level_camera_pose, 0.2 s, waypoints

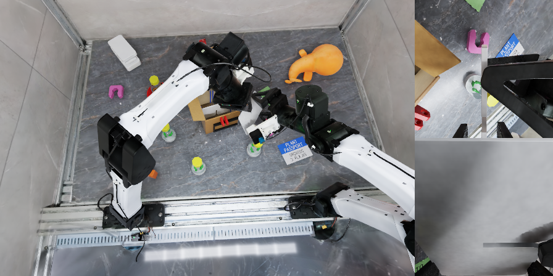R 150 635 332, -61 53 59, -40 -85 34, 81. L 99 602 309, 52 85 -8, 78 -51 -36, 24. Camera 804, -1 94 34, 100 2 0
R538659333439553559460415534081 L525650327552585492578449464024

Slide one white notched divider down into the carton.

R537659333439553559460415534039 L525650327552585492577449462024
